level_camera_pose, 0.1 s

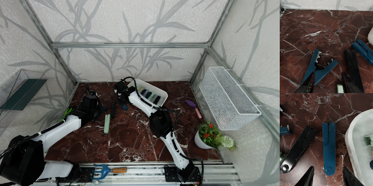R -133 704 496, -31 88 37, 77 0 64, 46. L -298 671 440, -9 65 75, 99 0 12, 45. Camera 795, 0 77 64, 100 0 0
R467676374469588537577500564046 L426668360491565575599500512045

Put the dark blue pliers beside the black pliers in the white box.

R468678374469587537577500564047
